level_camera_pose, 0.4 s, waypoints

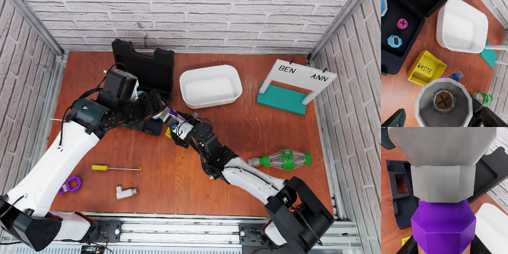R -46 754 299, -61 37 71, 60 -36 71, 46. L -107 671 299, 47 80 37, 78 -57 26, 85. Camera 911, 1 94 34, 100 -1 0
R489688325439537571560464571046 L473668325547580537578443526085

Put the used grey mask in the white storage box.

R489689325439536571561464571001 L474669326546580538578443526084
